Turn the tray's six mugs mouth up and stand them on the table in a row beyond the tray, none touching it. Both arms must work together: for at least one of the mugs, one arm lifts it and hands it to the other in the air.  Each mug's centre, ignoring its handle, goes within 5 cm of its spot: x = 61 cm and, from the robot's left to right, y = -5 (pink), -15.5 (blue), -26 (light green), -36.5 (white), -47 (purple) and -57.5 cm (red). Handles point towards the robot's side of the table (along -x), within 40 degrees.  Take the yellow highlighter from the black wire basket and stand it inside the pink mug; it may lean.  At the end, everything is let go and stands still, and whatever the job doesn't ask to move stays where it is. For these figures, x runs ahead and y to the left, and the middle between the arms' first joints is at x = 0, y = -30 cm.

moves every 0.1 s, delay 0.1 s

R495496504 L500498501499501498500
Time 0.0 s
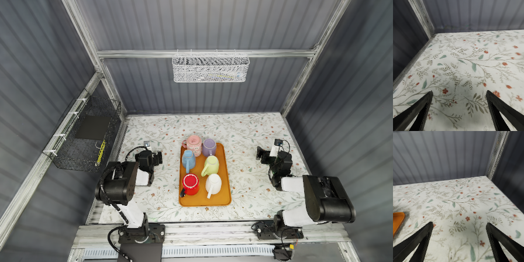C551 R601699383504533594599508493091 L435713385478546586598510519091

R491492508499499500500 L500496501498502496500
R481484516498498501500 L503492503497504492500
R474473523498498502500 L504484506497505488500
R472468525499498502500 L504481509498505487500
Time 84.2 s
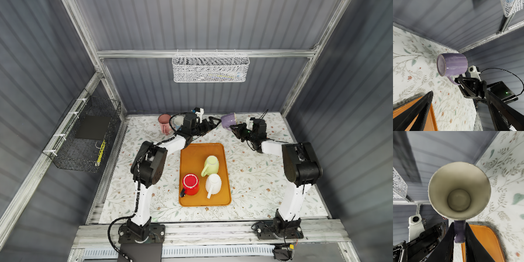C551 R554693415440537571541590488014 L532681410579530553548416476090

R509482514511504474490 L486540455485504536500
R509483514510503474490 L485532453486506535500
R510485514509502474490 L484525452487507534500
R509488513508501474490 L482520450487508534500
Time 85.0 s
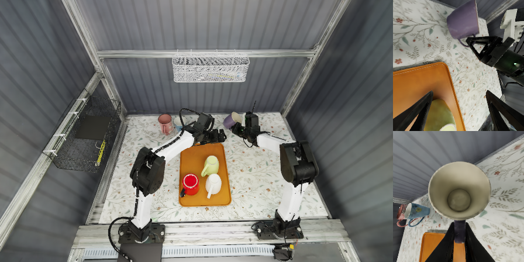C551 R559700419468561573584554492014 L534687388557574537582448477090

R507500511502498475490 L471514446488512535500
R505493510503499483490 L471518457489509529500
R504492509503499484490 L470524459488509529500
R505492510503499484490 L469528462488509530500
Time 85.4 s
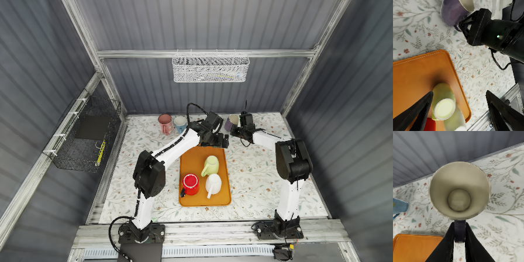C551 R561705420481570569595530495014 L533683378544585530588465468090

R504490511504500486490 L471527465489509528500
R502491510504500487490 L473531466488510528500
R502490509503500489490 L472535468487509527500
R502489510504500491490 L472535472488508526500
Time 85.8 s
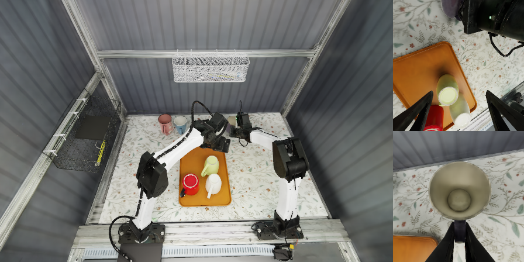C551 R562708420490574566599514499014 L532683372534591526590478462090

R502488511504501492490 L472533473488508525500
R502487510504502494490 L473531475489508524500
R501486510504502496490 L474530477489508523500
R500485510505502497490 L474531477489507523500
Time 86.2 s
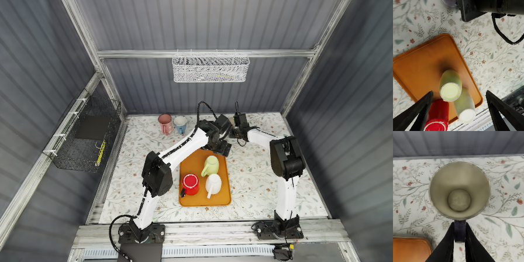C551 R562711420497577564600502503014 L531686369523595521589488456090

R501484510505503499490 L473529479489505521500
R500483510506503501490 L474526480490504518500
R500482510506504502490 L474522482491503516500
R499482510506504503490 L475521483491502514500
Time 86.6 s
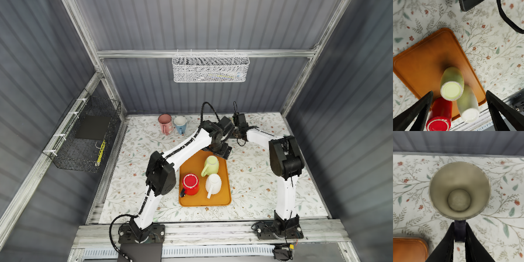C551 R563711420499577564600499504014 L531688368519596519588492453090

R499482510506504503490 L476520483491502514500
R498484508506504503490 L477520483491502514500
R499487506505503503490 L478520484491501513500
R499489505504502503490 L482517486492501510500
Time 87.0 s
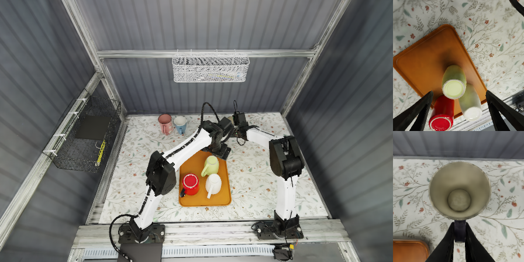C551 R563709421500576565600498502014 L529690367514597517588495452090

R499489505504502503490 L486511489494500507500
R499489505504502503490 L490506491496500505500
R499490505504501502490 L493503494497500503500
R499491504503501502490 L496502497
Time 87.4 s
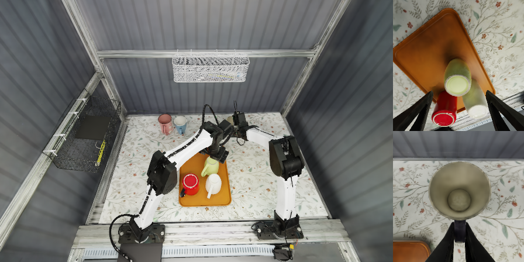C551 R563709422500575566600500501014 L525693364508599512588499452090

R500492503 L499501499
R500493501
R500494501
R500494501
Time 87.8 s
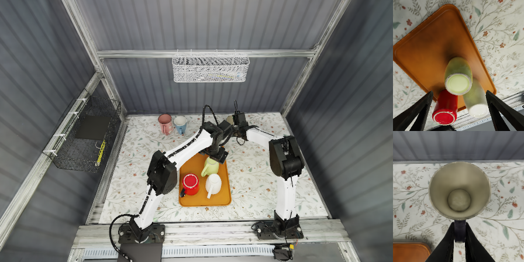C551 R562708422499575567600501500014 L525693364507599512588500452090

R500494501
R500494501
R500494501
R500495500
R500496500
R500498500
hold
